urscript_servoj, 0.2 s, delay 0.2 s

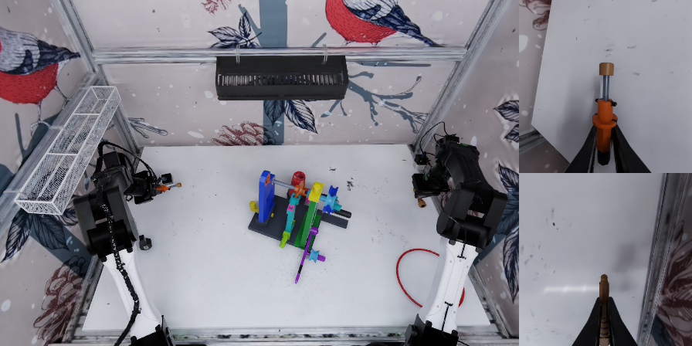R joints -21 140 125 -67 -3 -20, 474 -478 47, 14 1 -99, -2 -100 -2, 10. L joints 24 134 101 -34 32 98, 520 428 34, 51 -34 -79, -86 -22 -46, 21. Camera -126 71 876, 65 0 -76, -1 -100 0
servoj([-0.3678, 2.4452, 2.1884, -1.1738, -0.0592, -0.3445]) # right
rq_move(227) # right
servoj([0.4148, 2.3320, 1.7680, -0.5885, 0.5590, 1.7134]) # left
rq_move(197) # left

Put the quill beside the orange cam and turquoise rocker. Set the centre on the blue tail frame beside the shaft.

servoj([-0.3676, 2.4299, 2.2284, -1.2009, -0.0598, -0.3443]) # right
rq_move(241) # right
servoj([0.4147, 2.2670, 1.7705, -0.5902, 0.5642, 1.7103]) # left
rq_move(214) # left
